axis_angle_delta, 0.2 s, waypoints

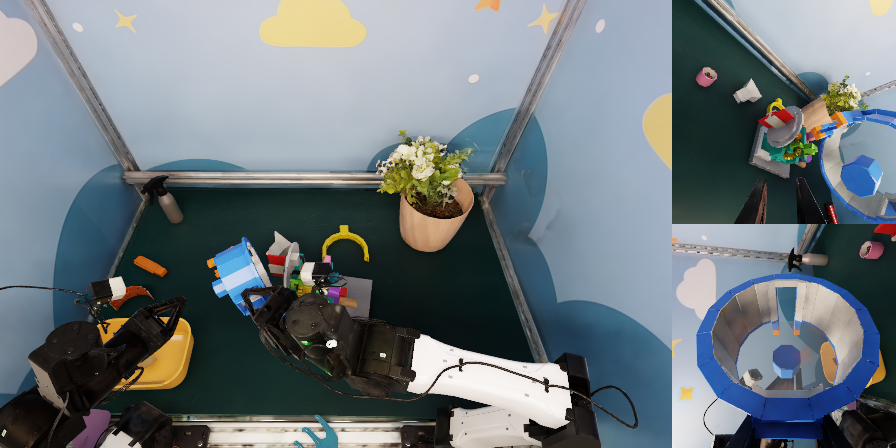R 161 72 351, 57 77 -28, -12 -26 -96, 38. L 179 225 298, 87 -38 -32, 0 -64 76, 22. Camera -117 -63 898, 63 0 -77, 0 -100 0

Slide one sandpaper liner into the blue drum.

right position: -0.1 2.0 -2.2; rotation: -0.83 -0.55 -0.04 16.2; gripper: 0.0
left position: -0.4 2.9 -1.6; rotation: 0.08 0.72 0.69 14.5
